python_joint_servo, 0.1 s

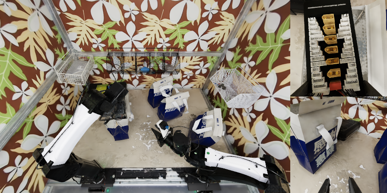R joints 64 53 28 12 23 4, 199 -29 228, 72 65 -23, 67 -74 2, 27. L joints -38 83 107 -91 -23 -44, 263 189 326, 51 10 -85, 19 -98 -1, 71. Camera -97 26 839, 66 0 -75, -1 -100 -1
right.servo_j([1.111, 0.929, 0.488, 0.203, 0.401, 0.065])
right.gripper.move(0.027)
left.servo_j([-0.666, 1.453, 1.864, -1.591, -0.402, -0.769])
left.gripper.move(0.071)

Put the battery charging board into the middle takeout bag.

left.servo_j([-0.564, 1.509, 1.841, -1.593, -0.250, -0.668])
left.gripper.move(0.064)
